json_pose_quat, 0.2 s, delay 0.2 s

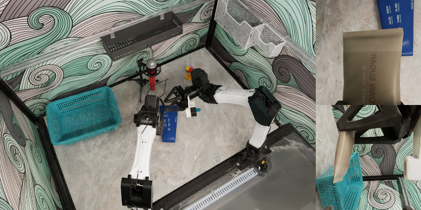R 345 -13 250, 1 99 -10, 15 10 98, 61. L 291 98 222, 28 -19 -94, -61 -79 -3, 49. Camera -146 305 1189, 46 -25 -85, -49 -87 -1
{"right": {"position": [0.345, -0.013, 0.250], "rotation": [0.047, -0.061, -0.741, -0.667], "gripper": 0.061}, "left": {"position": [0.291, 0.098, 0.222], "rotation": [0.044, 0.931, -0.322, 0.166], "gripper": 0.049}}

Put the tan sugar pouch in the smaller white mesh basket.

{"right": {"position": [0.338, -0.013, 0.243], "rotation": [0.063, -0.046, -0.747, -0.661], "gripper": 0.062}, "left": {"position": [0.310, 0.088, 0.249], "rotation": [0.051, 0.915, -0.327, 0.230], "gripper": 0.038}}
